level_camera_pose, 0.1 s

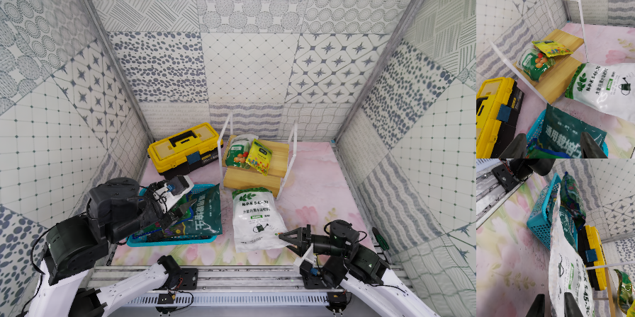R 164 680 204, -93 29 22, -16 -87 47, 16. L -130 463 255, 59 45 67, 58 34 -74, 49. Camera 878, 1 77 63, 100 -2 0
R541670301407529522484413547016 L468616314559545567558534426049

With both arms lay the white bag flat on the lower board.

R541670301407529522484413547000 L469618312561549562555530422050
